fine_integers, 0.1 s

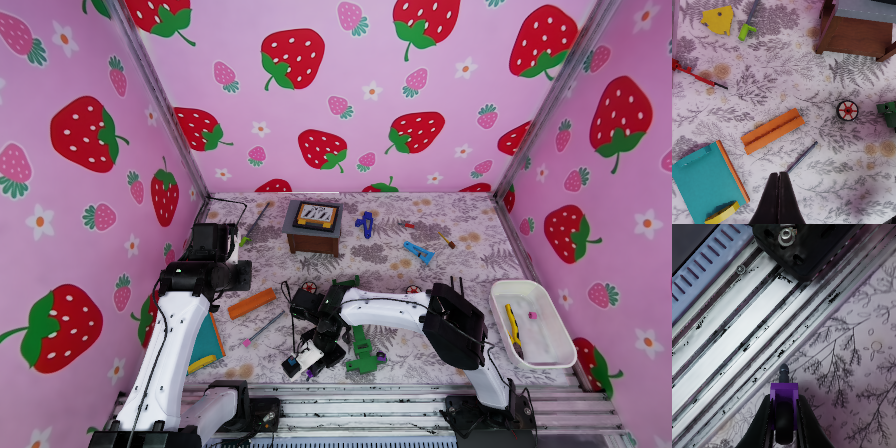R 94 121 48, -41 29 -86, 72 69 -11, 17. L 264 302 222, 50 0 -86, 0 -100 0, 0. Camera -122 61 885, 64 0 -77, -1 -100 -1
9418,12096,4787,-10618,-23961,-1445,1706,26444,30152,22185,30317,-71,8198,0

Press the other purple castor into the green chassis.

9860,10088,6989,-11511,-25386,-1102,0,26453,30151,22191,30322,-96,8214,0
